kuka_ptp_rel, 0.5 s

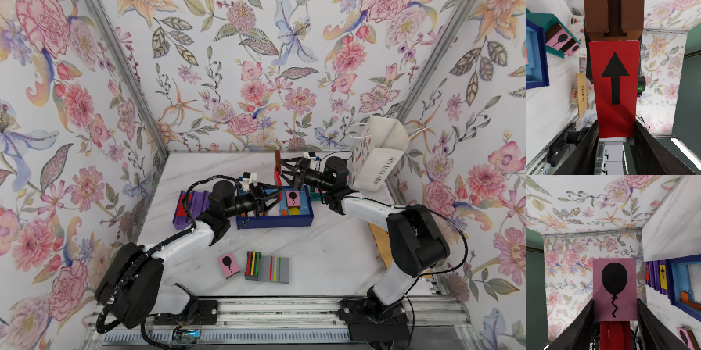R joints 23 98 58 38 -40 92, 404 -14 274, 45 89 -2, -6 0 -100, 53. L joints -31 78 41 35 39 -92, 286 6 281, 33 -94 -3, 6 -1 100, 43. Camera -135 57 881, 64 0 -77, -1 -100 0

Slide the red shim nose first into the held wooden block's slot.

R: GRIP(40.5)
L: PTP_REL {A1 0.37, A2 1.32, A3 0.98, A4 0.55, A5 -0.03, A6 -0.03}
L: GRIP(30.0)
